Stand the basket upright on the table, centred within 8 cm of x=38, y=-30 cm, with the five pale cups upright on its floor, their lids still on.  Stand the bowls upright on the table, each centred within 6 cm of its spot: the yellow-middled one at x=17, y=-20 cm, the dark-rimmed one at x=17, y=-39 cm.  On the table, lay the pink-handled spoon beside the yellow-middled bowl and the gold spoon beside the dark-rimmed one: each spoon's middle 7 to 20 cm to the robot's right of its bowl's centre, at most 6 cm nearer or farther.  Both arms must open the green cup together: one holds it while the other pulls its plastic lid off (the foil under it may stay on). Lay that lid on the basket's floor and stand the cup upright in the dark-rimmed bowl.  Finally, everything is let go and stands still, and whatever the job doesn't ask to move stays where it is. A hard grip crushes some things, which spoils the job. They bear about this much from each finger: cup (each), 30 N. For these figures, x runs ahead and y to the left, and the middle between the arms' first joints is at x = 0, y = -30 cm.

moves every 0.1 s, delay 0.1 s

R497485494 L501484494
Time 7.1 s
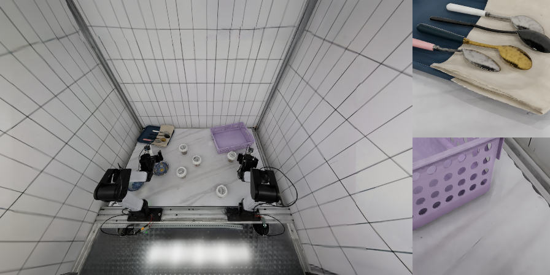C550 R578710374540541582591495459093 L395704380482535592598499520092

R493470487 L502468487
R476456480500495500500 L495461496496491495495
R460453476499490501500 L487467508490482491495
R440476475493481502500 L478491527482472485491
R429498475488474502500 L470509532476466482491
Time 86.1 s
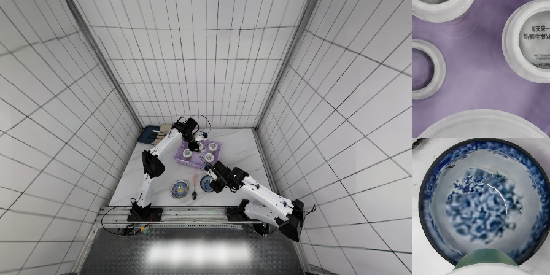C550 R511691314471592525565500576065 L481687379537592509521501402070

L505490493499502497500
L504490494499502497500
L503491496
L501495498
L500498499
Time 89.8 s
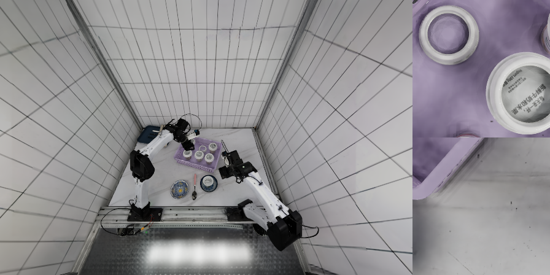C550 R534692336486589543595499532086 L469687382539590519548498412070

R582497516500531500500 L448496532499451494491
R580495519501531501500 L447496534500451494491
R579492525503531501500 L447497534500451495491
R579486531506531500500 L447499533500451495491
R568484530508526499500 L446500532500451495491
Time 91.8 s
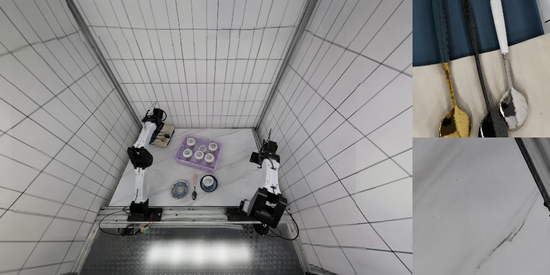C550 R587690350521588543590499457086 L394687424463581544537469588027

L476547491492491503500
L488520499499495503500
L493494506505497503500
L493489505504497503500
L493492501502497503500
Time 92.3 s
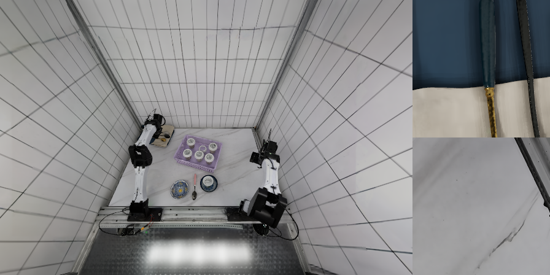C550 R587690350521588543590499457086 L388702422459585534529477593027

L493493499501497503500
L493497498500498503500
L495498498
L496499498
L498500498
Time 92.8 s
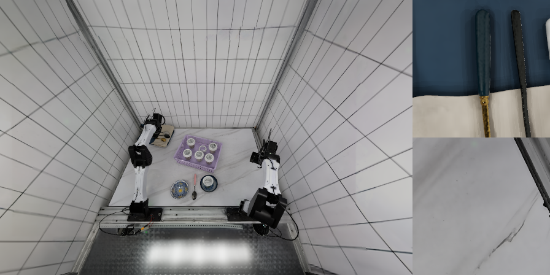C550 R587690350521588543590499457086 L386700422456583535528476593027

L498500499
hold
hold
hold
hold
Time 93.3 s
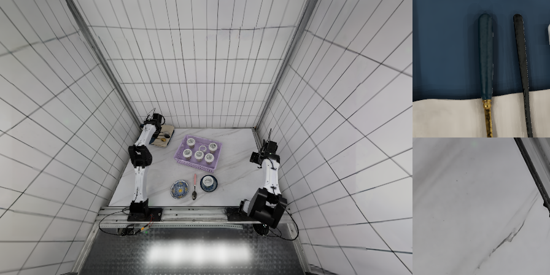C550 R587690350521588543590499457086 L386700422456583534527476593027

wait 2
L494510508501500500500
L487520517503500500500
L478534528505500500500
L472549537506501500500
L477560535503502500500
L484561529501503499500
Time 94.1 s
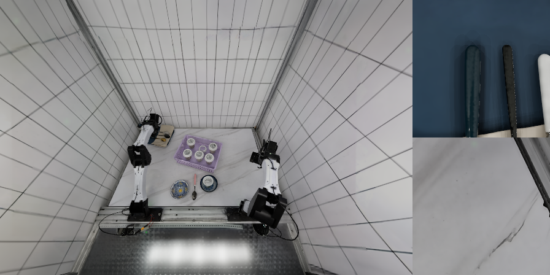C550 R587690350521588543590499457086 L376707429453580538524470592027

L495550520499504499500
L501540513498504498500
L503534508497503498500
L503536505496503498500
L503538501495502498500
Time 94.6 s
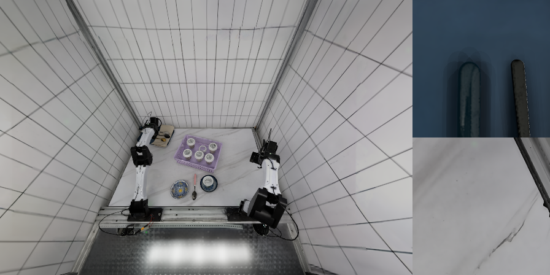C550 R587690350521588543590499457086 L374716433454580539525470592027

L503539498494502498500
L503535499494502499500
L503533499495502499500
L503532499495502499500
L503529498495502499500
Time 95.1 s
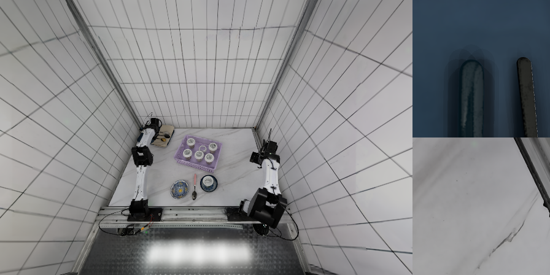C550 R587690350521588543590499457086 L374719433454581537525471593027

L503527499495502499500
L503527499495502499500
L503524499496502499500
L503516498497502498500
L502507499498502499495
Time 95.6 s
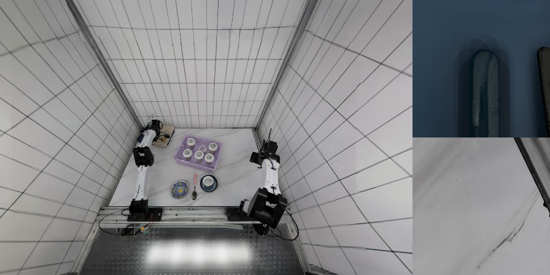C550 R587690350521588543590499457086 L374724433454582535526474593027

L502509497498501498495
L502509497498501498491
L501508497498500499491
L502508496498500498491
L502507496498500498493
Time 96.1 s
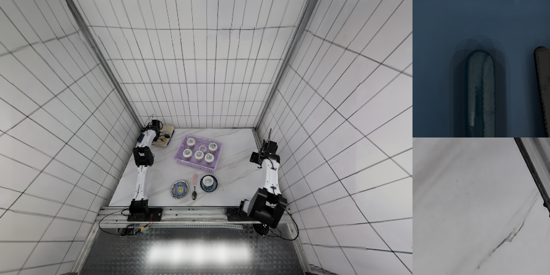C550 R587690350521588543590499457086 L374725434455582536527474593012

L502507496498500499495
L502507496498500499495
L502507496497500499495
L502507496497500499506
L502488499501500499500
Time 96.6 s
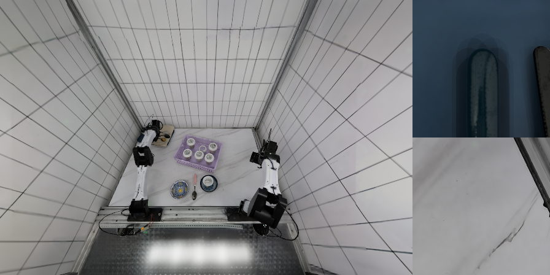C550 R587690350521588543590499456086 L374725434455581536527474593011

L502470502505500499500
L503441502510500500500
L504411502515500501500
L522398493511505501500
L539390486507509502500
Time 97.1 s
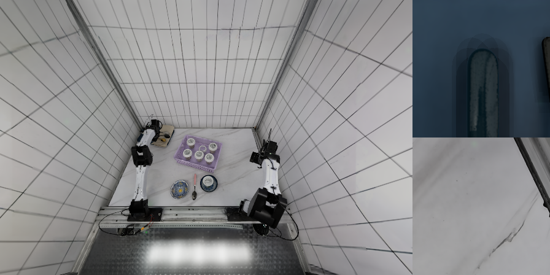C550 R587690350521588543590499456086 L375720431457583535527475593012

L559412471504513503500
L576440460501517503500
L581460453501519503500
L577461463507519503500
L572460470511518502500
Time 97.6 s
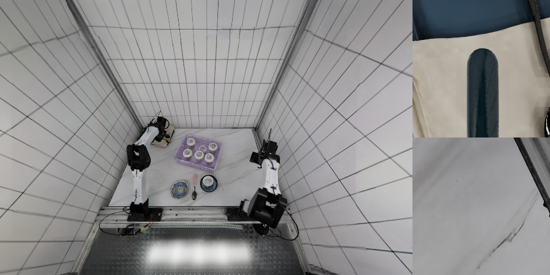C550 R587690350521588543590499456086 L404703411465587536548484586012

L572459471512517502500
L572458471512517502500
L572460469511516502500
L572462466510516502500
L570464464509515502500
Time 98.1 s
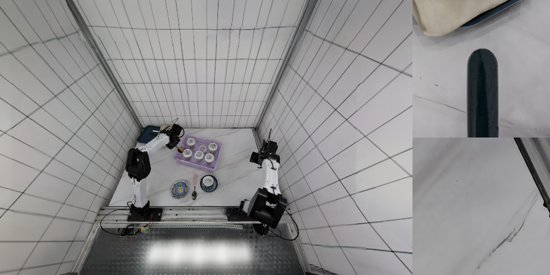C550 R587690350521588543590499456086 L436700393475587543571486569012

L556467469509511502500
L544468474509507501500
L521470488509502501500
L504470499509498500500
L495470506510496500500
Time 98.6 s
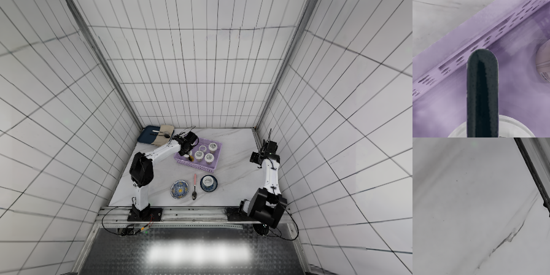C550 R587690350521588543590499456086 L456699381481587545581488557012

L494469508510496499500
L495469509511496499500
L496469509511497498500
L497472508509497498500
L499479507507498498500
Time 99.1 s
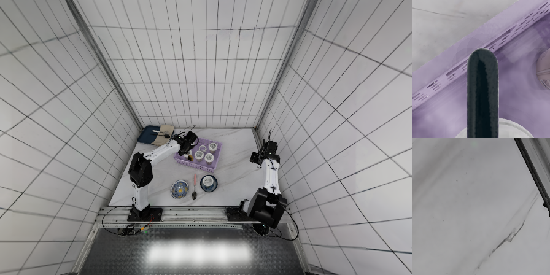C550 R587690350521588543590499456086 L454694381479585549580485558012

L501489506504499499500
L501497504
L502499502
L502500502
L502501502
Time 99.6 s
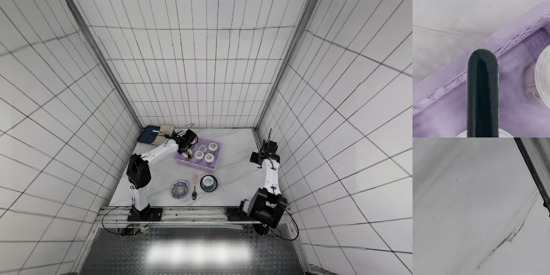C550 R587690350521588543590499456086 L454691383479583552579483559012

L502501501
L501502500
L501502500
L501503500
L501503500
L501503500
L501503500
L516503490499504500500
L531504481499507500500
L554504466498512501500
L571505454498516502500
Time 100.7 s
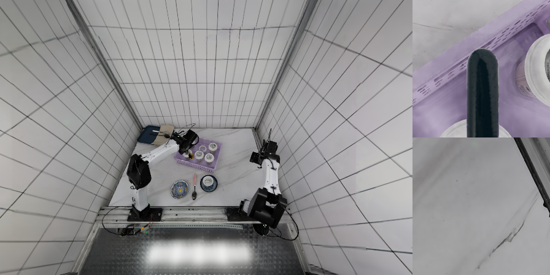C550 R587690350521588543590499456086 L461690379483583554582481554012

L576507449497518503500
L572511448497517504500
L567512450497515505500
L566511451497515506500
L565510451497515507500
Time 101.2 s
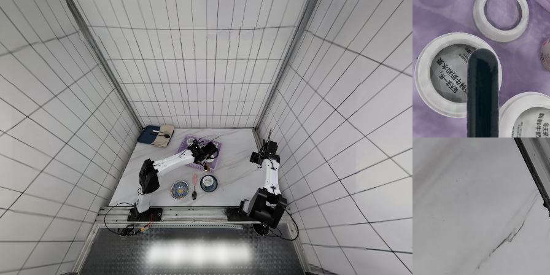C550 R587690350521588543590499456086 L492691361498583555593481532012

L565511449498516507500
L563516448498517508500
L561520448498518509500
L552541455498515510500
L542560460497514511500
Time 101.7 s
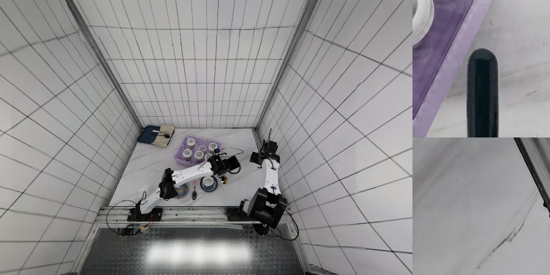C550 R587690350521588543590499456086 L529693341514582555597478507012

L520575472497509512500
L508576482498505510500
L501561492499502506500
L504543497
L507528498
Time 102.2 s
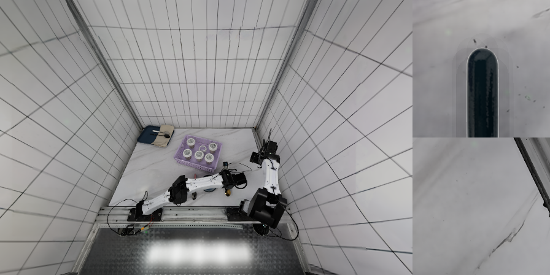C550 R587690350521588543590499456086 L533718333508585552600491501012

L504523497
L502518497
L499517496
L498513496
L496512496499501503500
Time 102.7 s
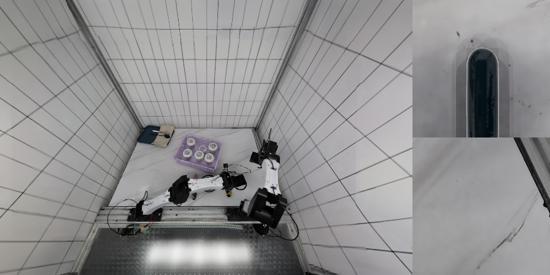C550 R587690350521588543590499456086 L535722334511585552599487501012

L495511496499501503500
L495511495499501504500
L494511495499501504514
L494510495499501504513
L494510495499501504508
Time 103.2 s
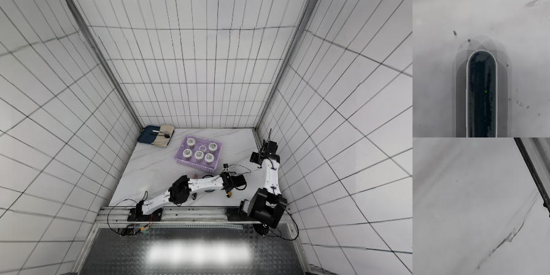C550 R587690350521588543590499456086 L535723334511585552599487501024

L496508497500501503500
L497487498
L498467499
L490439501
L482418503
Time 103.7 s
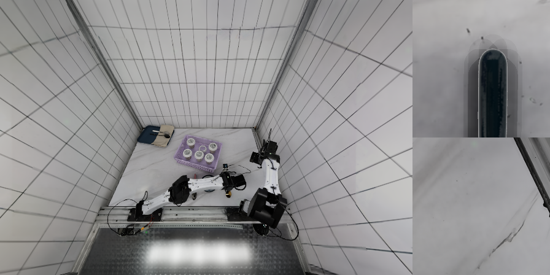C550 R587690350521588543590499456086 L535718334510585552599487501024

L454423505499505503540
L435422506499509504540
L417438512499512503540
L420453518500514498525
L422475517500515498515
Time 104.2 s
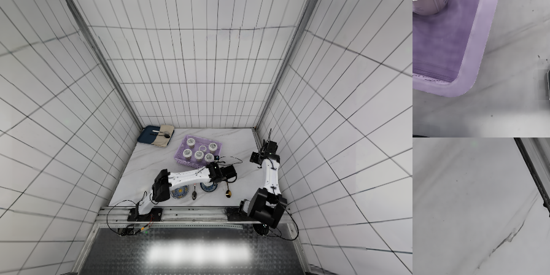C550 R587690350521588543590499456086 L506696335506587549600498493085

L428485515500517498500
L432486514501517497500
L432483515502518496500
L430481515503518496500
L429482515503519497500
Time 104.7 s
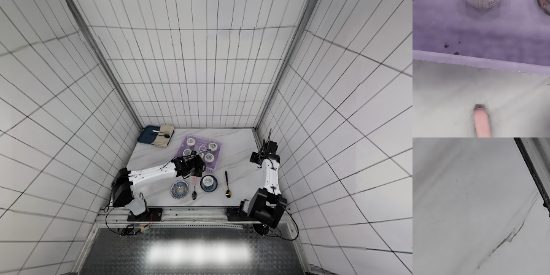C550 R587690350521588543590499456086 L469694341509588546598501479088

L428484514502520499500
L428486512502522500500
L441489509502521500500
L454491505502521500500
L481494500501518500500
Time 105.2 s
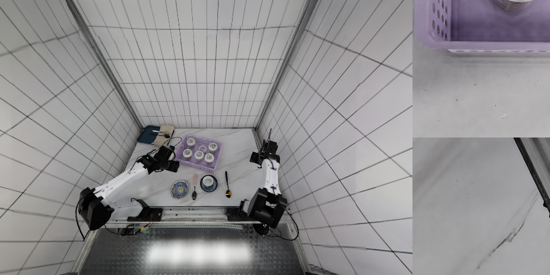C550 R587690350521588543590499456086 L436690347513588546595502468088

L498496497501514499500
L507496496501510498500
L507496497501507497500
L506494498501505497500
L506494498501504497500
